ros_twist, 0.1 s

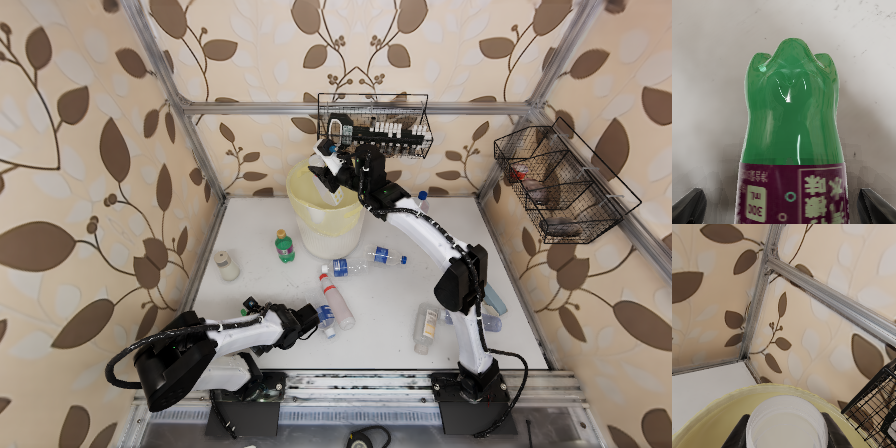R 493 117 391, 61 79 -8, 77 -56 30, 38. L 156 281 36, 39 50 -77, 76 -65 -3, 92. Camera -132 56 891, 63 1 -78, 0 -100 -1

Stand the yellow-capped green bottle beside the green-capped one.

right_twist: {linear: {x: 0.081, y: 0.015, z: -0.194}, angular: {x: -0.09, y: 0.65, z: -0.34}}
right_gripper: {position: 0.027}
left_twist: {linear: {x: -0.012, y: 0.012, z: -0.013}, angular: {x: 0.06, y: 0.04, z: 0.00}}
left_gripper: {position: 0.093}
